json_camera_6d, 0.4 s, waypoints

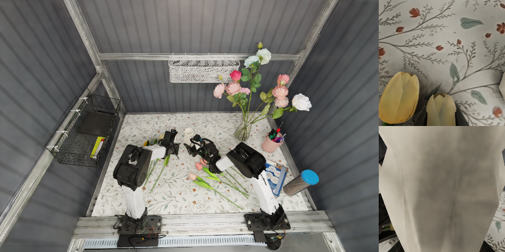R -2 99 966, -70 -49 52, 71 -54 45, 61. L -104 140 1009, 12 7 99, 98 16 -13, 24. Camera 887, 0 -64 -77
{"right": {"position": [-0.002, 0.099, 0.966], "rotation": [-0.066, -0.687, -0.724, 0.712, -0.541, 0.448], "gripper": 0.061}, "left": {"position": [-0.104, 0.140, 1.009], "rotation": [0.172, -0.984, 0.052, 0.978, 0.164, -0.130], "gripper": 0.024}}

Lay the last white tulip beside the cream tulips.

{"right": {"position": [-0.002, 0.099, 0.967], "rotation": [-0.068, -0.688, -0.722, 0.711, -0.542, 0.449], "gripper": 0.073}, "left": {"position": [-0.104, 0.142, 1.009], "rotation": [0.168, -0.984, 0.060, 0.978, 0.159, -0.136], "gripper": 0.037}}
